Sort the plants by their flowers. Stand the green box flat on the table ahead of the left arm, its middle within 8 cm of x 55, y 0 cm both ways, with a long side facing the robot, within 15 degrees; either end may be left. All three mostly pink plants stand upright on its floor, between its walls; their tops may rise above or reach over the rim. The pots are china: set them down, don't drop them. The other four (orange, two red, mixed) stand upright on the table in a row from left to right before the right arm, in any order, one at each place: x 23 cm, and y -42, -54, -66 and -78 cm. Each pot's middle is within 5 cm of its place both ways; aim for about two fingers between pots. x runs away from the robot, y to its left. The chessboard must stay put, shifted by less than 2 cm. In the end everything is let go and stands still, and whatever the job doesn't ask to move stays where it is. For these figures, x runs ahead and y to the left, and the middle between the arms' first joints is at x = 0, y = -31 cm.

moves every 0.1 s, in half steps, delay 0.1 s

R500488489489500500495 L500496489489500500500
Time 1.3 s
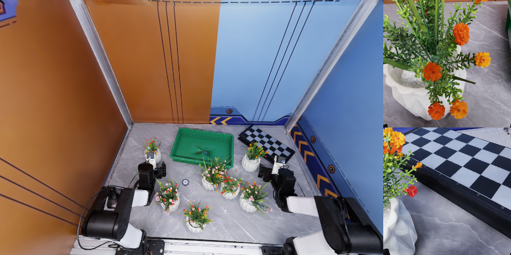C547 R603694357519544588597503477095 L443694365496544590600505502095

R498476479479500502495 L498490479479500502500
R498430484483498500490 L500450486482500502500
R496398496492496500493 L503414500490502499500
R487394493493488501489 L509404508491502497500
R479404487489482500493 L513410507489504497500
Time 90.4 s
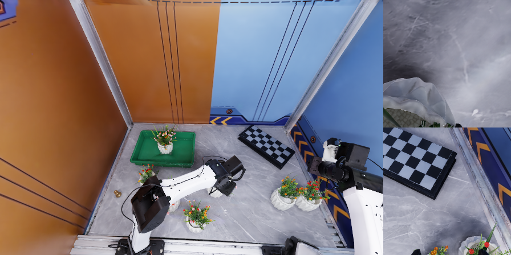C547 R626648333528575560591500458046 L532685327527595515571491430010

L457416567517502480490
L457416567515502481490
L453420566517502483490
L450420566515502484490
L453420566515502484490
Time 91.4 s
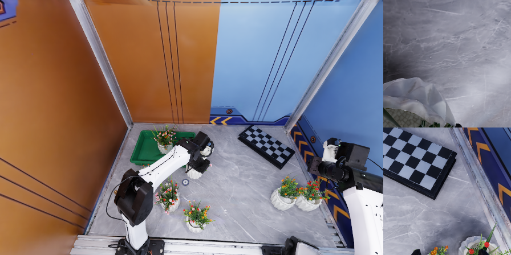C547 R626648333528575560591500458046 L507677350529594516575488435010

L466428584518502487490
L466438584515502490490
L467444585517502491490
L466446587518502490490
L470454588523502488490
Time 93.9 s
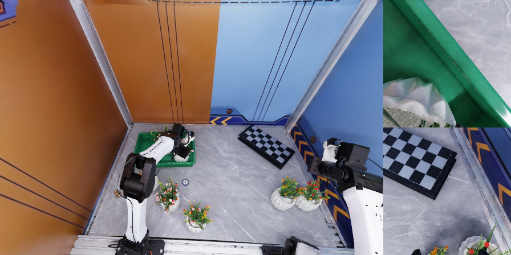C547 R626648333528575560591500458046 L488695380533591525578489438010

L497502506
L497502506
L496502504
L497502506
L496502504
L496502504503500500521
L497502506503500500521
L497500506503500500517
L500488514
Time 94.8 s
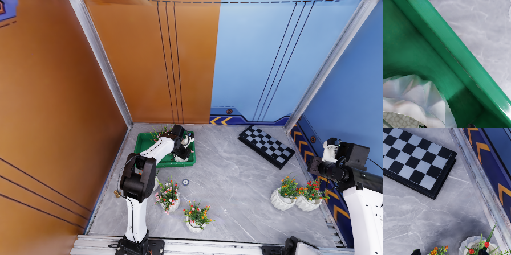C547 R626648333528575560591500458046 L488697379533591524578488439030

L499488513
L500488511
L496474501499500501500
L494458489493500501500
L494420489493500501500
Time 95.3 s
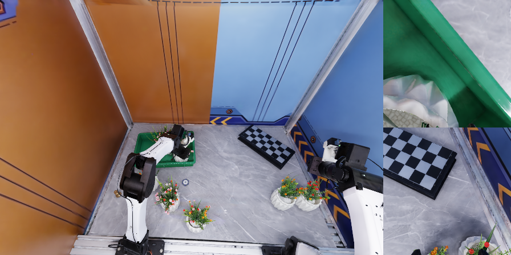C547 R626648333528575560591500458046 L488695379532592523578488439030

L494392486493500501500
L497368483497500500500
L496358476
L494360463506498497500
L494360458515496493500
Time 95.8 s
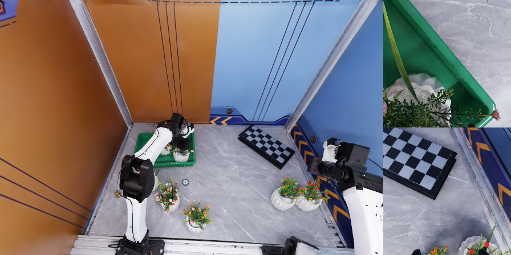C547 R626648333528575560591500458046 L488675380532591525578489439030

L488402432514494491500
L486438417514494491500
L486480408510492493505
L491496418510492493505
L494496429514492491500
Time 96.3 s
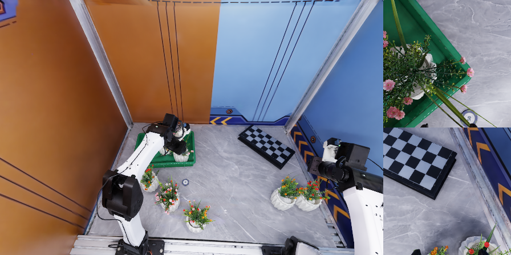C547 R626648333528575560591500458046 L483668364533590528580489441035

L496492432517492491500
L494488432518492490500
L494488432518492490500
L492492434518492490500
L494496432517492491500
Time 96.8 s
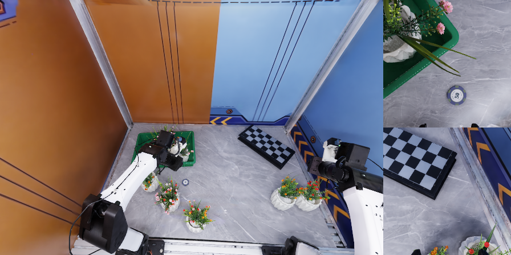C547 R626648333528575560591500458046 L479672347535588532581489443035

L492500434515492493505
L491502432514490491505
L488504432514490491505
L487506431513490493500
L487506431513488493500
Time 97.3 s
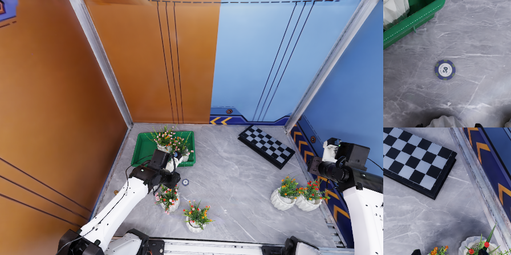C547 R626648333528575560591500458046 L476677329536585537583489445041

L488508435511488494500
L490502456508490494500
L490502465507490496500
L490504465506490497500
L490510459506492497500
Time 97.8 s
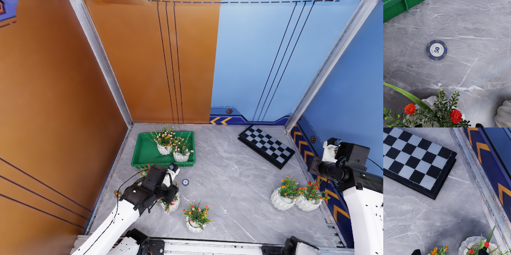C547 R626648333528575560591500458046 L474679320537583542584489447041

L488506463506492497500
L490504476503492497500
L494502480501494499500
L497504480501496499500
L497504477503498497500
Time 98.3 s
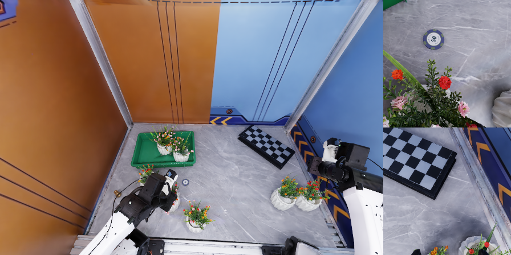C547 R626648333528575560591500458046 L473680315537582544585489448041

L496502476
L496502479506498497500
L497502480
L496502484
L497500492
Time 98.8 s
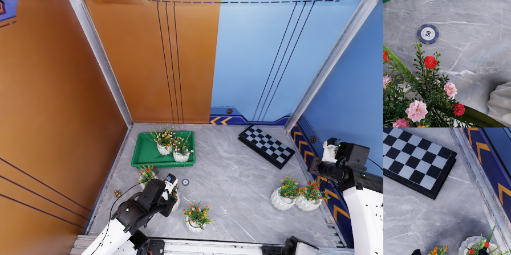C547 R626648333528575560591500458046 L473681312539580545584490446041

L496498496
L497500497
L497500497
L497500497
L497498497
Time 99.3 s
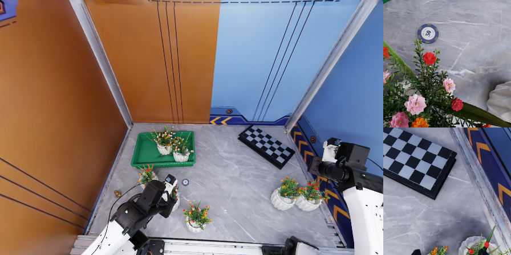C547 R626648333528575560591500458046 L473681311538580546584490447041

hold
hold
hold
hold
L511516497490502504500
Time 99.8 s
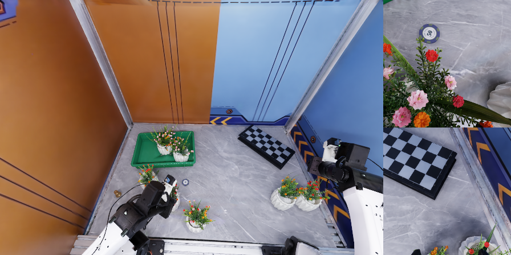C547 R626648333528575560591500458046 L473681311538580547585490448041

L521532496479502510500
L527548498476502513500
L527542507480502512500
L527524515492500503500
L523516517499500499500
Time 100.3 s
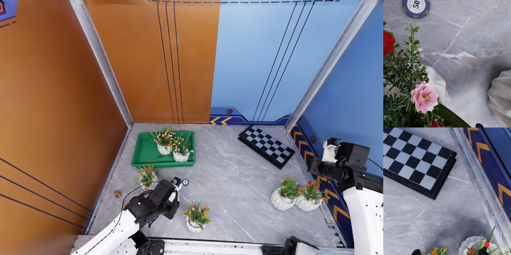C547 R626648333528575560591500458046 L476691309530590531585490448041

L520512517
L514516514503500497500
L510518513
L509510511
L507508510501500499500
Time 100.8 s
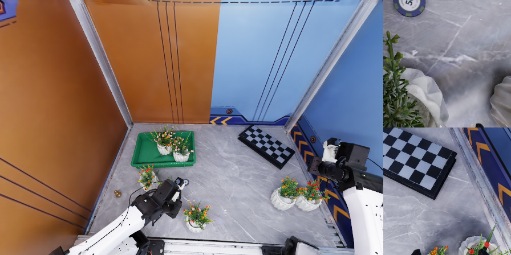C547 R626648333528575560591500458046 L478695310530590530584489448041

L504508507500500500500
L501514504
L500512503
L501506504
L501504501
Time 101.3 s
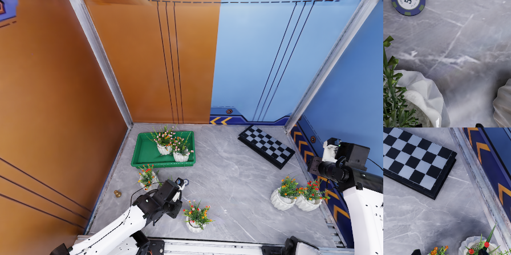C547 R626648333528575560591500458046 L478696310530590531585490448041

hold
hold
L501502501499500501490
L501502501499500501490
L501502501497500500495
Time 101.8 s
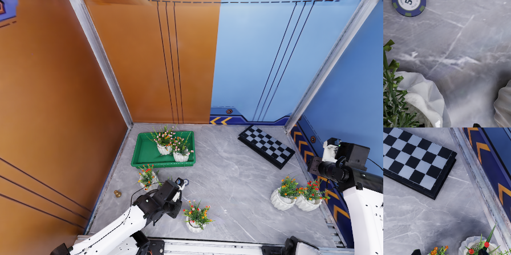C547 R626648333528575560591500458046 L478696311529590531585490448032

hold
hold
hold
L501498499500502500467
L501498499500502500467
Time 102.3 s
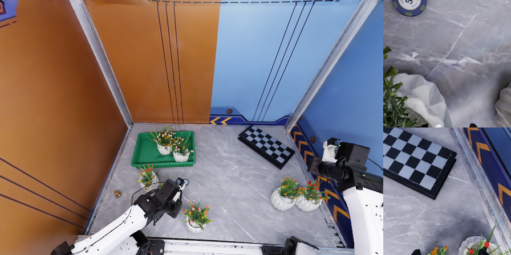C547 R626648333528575560591500458046 L478697311529591531585490448012

L501498499499502499488
L500498500500500500490
L501498499500502500490
L501498499500502500490
hold
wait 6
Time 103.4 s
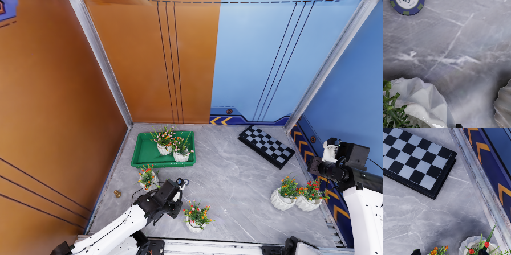C547 R626648333528575560591500458046 L478697310530591530584490447011

hold
L490480493496500504490
L481460482492500509490
L493426499496498504490
L506398523506498497490
L515402548510494493490
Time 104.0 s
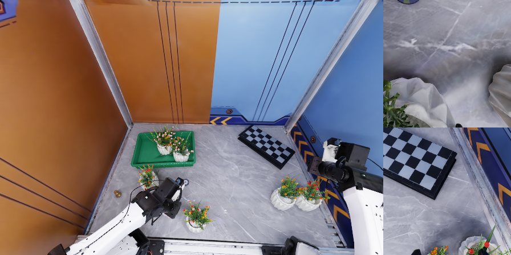C547 R626648333528575560591500458046 L477688309527593525584490447011

L512420562511490494490
L506452573507488499490
L507466582507486499490
L507472593508484497490
L507474602510482496490
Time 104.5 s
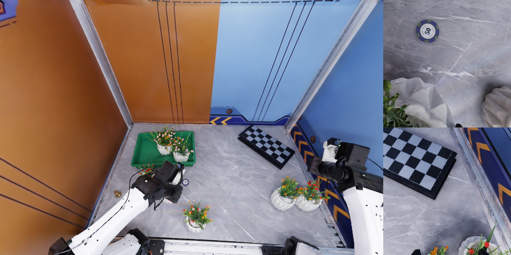C547 R626648333528575560591500458046 L478678321525593528588490454011

L505472609511482494490
L504470613513482496490
L501468613514482494490
L496468613514482494490
L487470610514480494490
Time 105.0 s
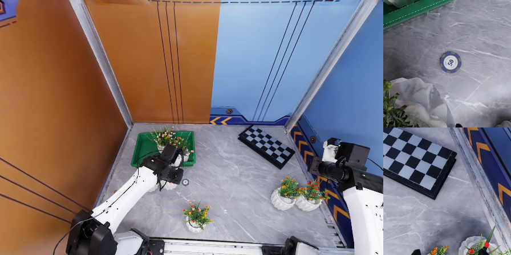C547 R626648333528575560591500458046 L477676339521593529593490466011

L483470609513480496490
L476470605514480497490
L470472602513480498490
L461474597510480498490
L456476594508480500490
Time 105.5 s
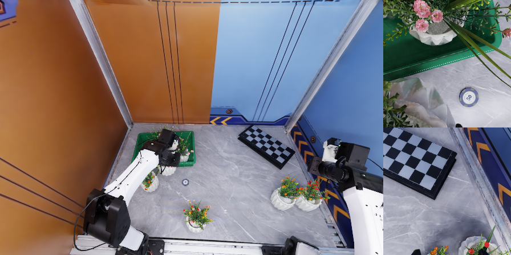C547 R626648333528575560591500458046 L472673357518593534597489478011

L449476587508480500490
L444478583508480500490
L439478577507480501490
L434478576506480500490
L433480571506482500490
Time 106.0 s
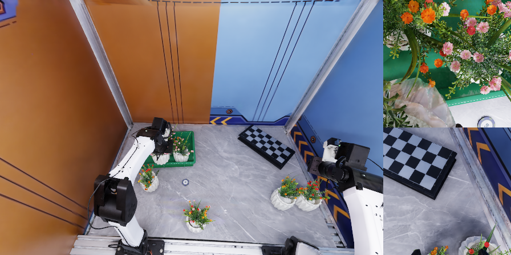C547 R626648333528575560591500458046 L462671372513592536599489492011

L429480567506482500490
L427482563507484501490
L426480562507484501490
L430490563510484501490
L434498567514486503490
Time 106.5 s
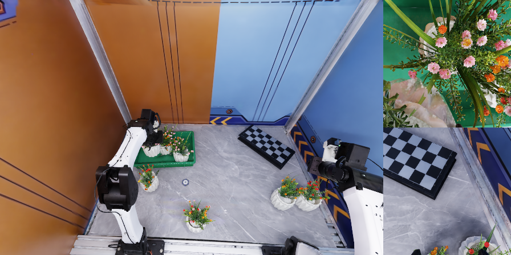C547 R626648333528575560591500458046 L447668384509592538599489503011

L444526560514488503490
L451546556516490501490
L462562550516492501490
L471578541513494501490
L479580536513496501490
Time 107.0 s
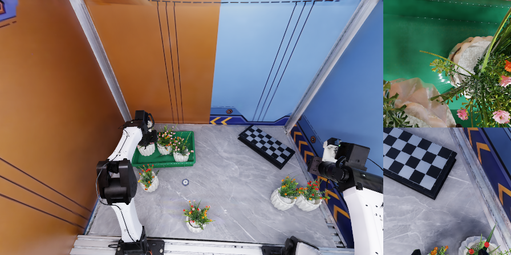C547 R626648333528575560591500458046 L440679388506592539599489510011

L485568533513498501490
L486548531514498503490
L486532531516498501490
L486526528514498503490
L488526524511496503490
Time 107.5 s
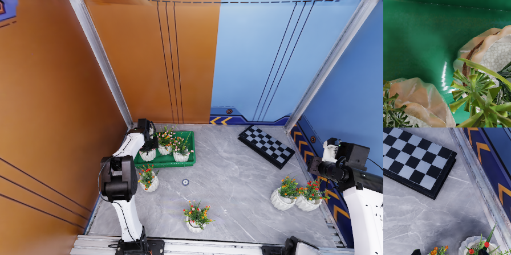C547 R626648333528575560591500458046 L439691389506592538599489509011

L487522521510496501490
L487522519510496501490
L489520517509496503490
L489520517509496503490
L487516519509496503490
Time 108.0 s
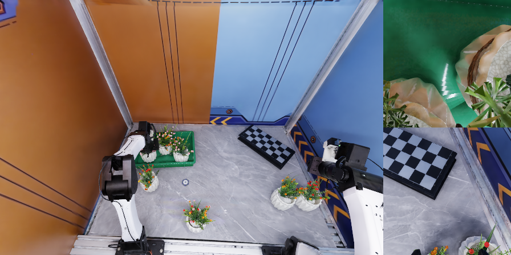C547 R626648333528575560591500458046 L439695389506592538599489509011

L487514516507496501490
L489516514507496501490
L489512514507498501490
L487512513507496501490
L487512510506496503490
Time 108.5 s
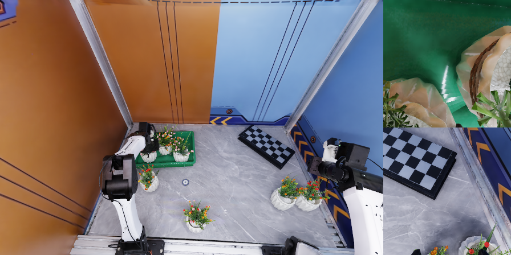C547 R626648333528575560591500458046 L439696389506592539599489509011

L487512510504496501490
L489512509
L489512509
L489512509
L492512506
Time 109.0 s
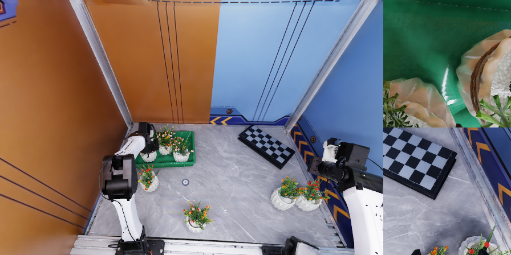C547 R626648333528575560591500458046 L439695390507591541599489509011

L493512504
L494512500
L494514500
L496512499
L496512499499498501521
L496512499499498501521
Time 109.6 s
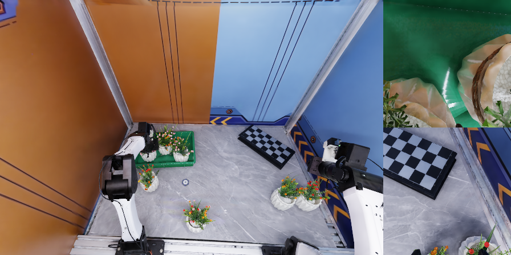C547 R626648333528575560591500458046 L438695391506591542599489510014

L496512499499498501517
L499504496
L500500494
L500500494
R481508482496494504500 L501482482492500500500
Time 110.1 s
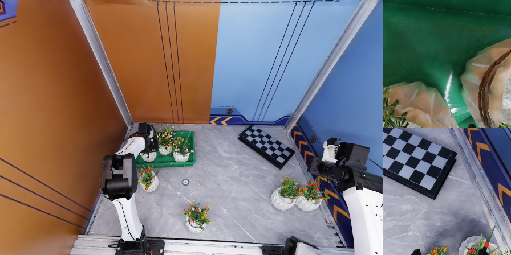C547 R626648332528575560591500458046 L438697391506590542599489510031

R461518465492490506500 L501464470486500500500
R447522451489486506500 L501436473487500499500
R441528445487482507500 L503406483494500500500
R447528454487482507500 L501396493
R450530457487484507500 L500386492506500500500
R447532457486484506500 L500378486510500501500
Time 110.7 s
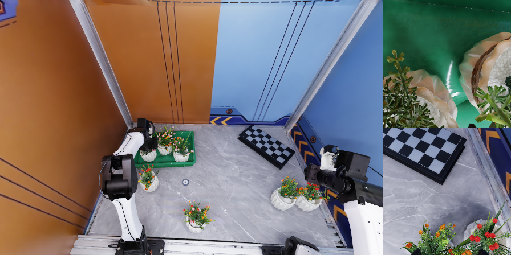C547 R618650324522577559593501464046 L438688389505593536599490511031

R449530458486484506500 L500374486513500501500
R447528457486484506500 L498368482517500503500
R447530454486486506500 L497366477518500504500
R449532455486486506500 L497376472518500504500
R446532450486488506500 L495378462523502505505
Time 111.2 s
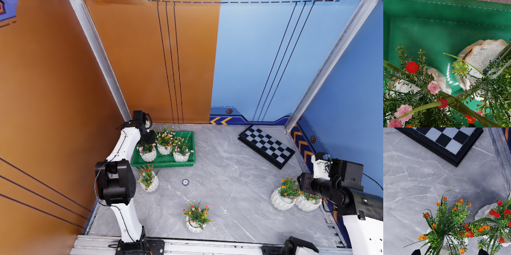C547 R608653316514580558597501475046 L437671387503591542599491511031

R443532447487490507500 L494380452524502507505
R457530458489494506500 L494404458521502507500
R456532457487496504500 L491420446520502508500
R450532454487496504500 L489436436520502508500
R436536451486492503500 L488440424521504510505
